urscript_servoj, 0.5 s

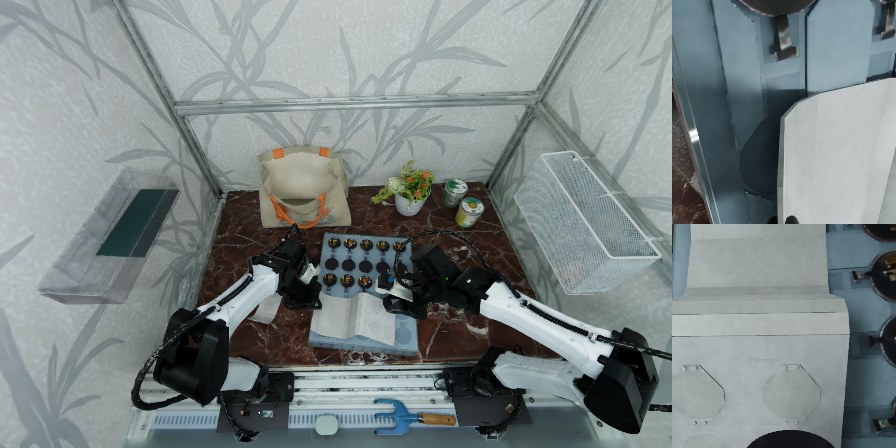R joints 40 67 47 -39 -23 -32, 173 -68 143, 10 61 -78, 98 -18 -2, 34. L joints -22 81 50 -52 28 -14, 194 136 87, -10 -48 -87, -15 -86 49, 1. Camera -106 65 881, 60 1 -80, -2 -100 -3
servoj([0.6944, 1.1625, 0.8221, -0.6760, -0.4033, -0.5653]) # right
rq_move(161) # right
servoj([-0.3795, 1.4139, 0.8732, -0.9007, 0.4857, -0.2448]) # left
rq_move(253) # left

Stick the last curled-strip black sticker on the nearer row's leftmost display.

servoj([0.6871, 1.1490, 0.8402, -0.6980, -0.4215, -0.5828]) # right
rq_move(174) # right
rq_move(255) # left
